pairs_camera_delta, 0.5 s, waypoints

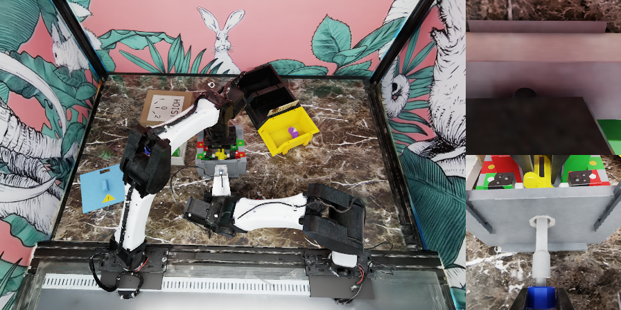R -36 103 856, -4 -40 92, 100 -1 4, 21. L -41 -21 923, 0 46 89, 100 -4 2, 20. Camera 875, 0 -47 -88

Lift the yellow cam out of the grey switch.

R: position x=+14 y=+57 z=-34 rotation rx=-1.3 ry=+1.6 rz=-0.9 grip=-21 | L: rotation rx=+0.0 ry=+0.0 rz=-0.1 grip=-20
